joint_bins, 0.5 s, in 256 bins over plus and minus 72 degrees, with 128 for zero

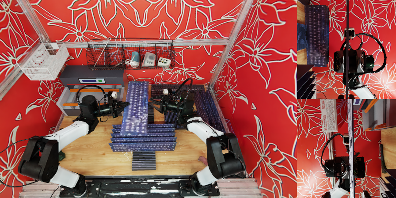R joints 13 88 51 34 -59 90, 358 -74 277, 30 95 -1, -5 0 -100, 36. L joints -15 88 49 36 58 -89, 348 60 270, 29 -96 -2, 2 -1 100, 2. Camera -125 -60 873, 64 1 -76, -1 -100 -2

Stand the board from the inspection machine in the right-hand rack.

133 129 130 127 131 127 102 129 128 128 128 128 127 0
